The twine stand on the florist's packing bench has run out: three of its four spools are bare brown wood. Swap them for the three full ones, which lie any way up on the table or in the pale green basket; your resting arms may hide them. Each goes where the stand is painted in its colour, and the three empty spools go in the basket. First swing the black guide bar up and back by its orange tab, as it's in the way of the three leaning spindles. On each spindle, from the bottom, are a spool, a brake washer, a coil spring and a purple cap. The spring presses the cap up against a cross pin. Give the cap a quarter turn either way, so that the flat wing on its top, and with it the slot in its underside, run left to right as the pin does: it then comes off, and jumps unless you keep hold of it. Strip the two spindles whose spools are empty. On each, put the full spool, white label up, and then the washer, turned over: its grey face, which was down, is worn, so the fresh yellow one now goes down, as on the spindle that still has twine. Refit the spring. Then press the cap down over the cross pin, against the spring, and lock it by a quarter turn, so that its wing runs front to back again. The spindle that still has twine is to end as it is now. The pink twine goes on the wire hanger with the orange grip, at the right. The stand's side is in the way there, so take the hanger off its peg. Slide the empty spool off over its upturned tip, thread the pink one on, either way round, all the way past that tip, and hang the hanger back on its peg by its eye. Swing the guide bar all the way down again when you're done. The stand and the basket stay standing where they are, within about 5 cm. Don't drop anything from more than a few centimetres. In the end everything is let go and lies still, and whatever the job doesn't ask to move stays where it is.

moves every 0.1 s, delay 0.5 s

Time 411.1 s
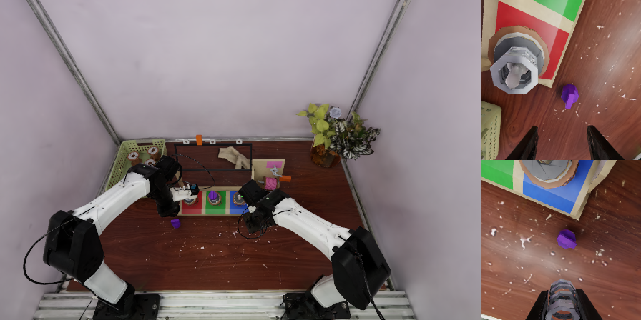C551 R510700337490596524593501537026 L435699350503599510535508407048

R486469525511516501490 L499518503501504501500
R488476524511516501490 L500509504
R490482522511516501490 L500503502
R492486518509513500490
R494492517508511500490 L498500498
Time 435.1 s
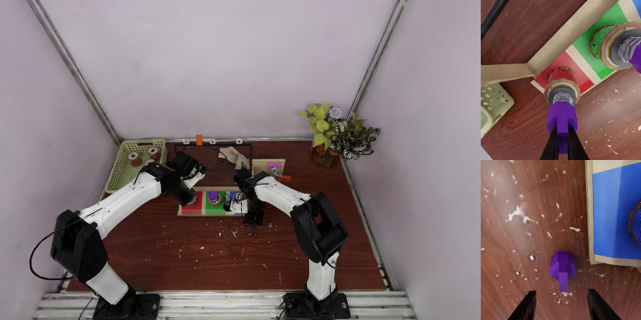C551 R511714346500600501515499599050 L447691361498594534580521445008

L500499499500494498492
L499499499500496499492
hold
hold
hold
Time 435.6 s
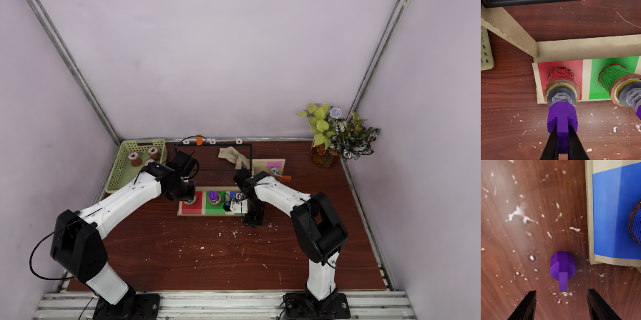C551 R511714346500600501515499599050 L447691361499594533600503496008

hold
R497505501 L500499500500501501532
R493511501501499500500 L500499500500501501532
R494516501 L499499500500501501524
R496521499
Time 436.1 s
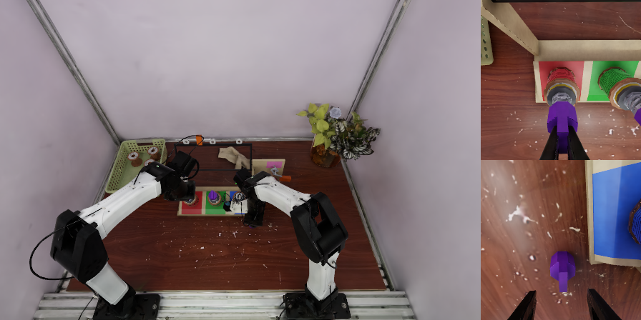C551 R511714346500600501515499599050 L447691361499594533600501501008

R500520497 L500488495
R503518495497500497500 L502478491
R503513494497500497500 L495467486503503500500
R503512494497500497500 L488459483505504499500
R503511493497500497500 L475465478509507498500
